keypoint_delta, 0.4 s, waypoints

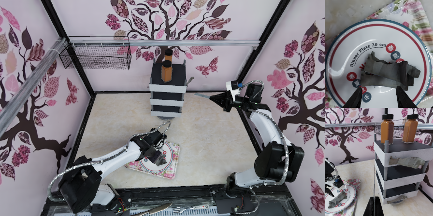R 263 537 501, -96 7 26, 26 3 96, 2. L -29 801 315, 21 95 23, 74 0 -67, 50. Camera 870, 2 78 63, 100 -2 0

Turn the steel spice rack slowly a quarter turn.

R500500500501500504499500496 L500498500506498499499499505
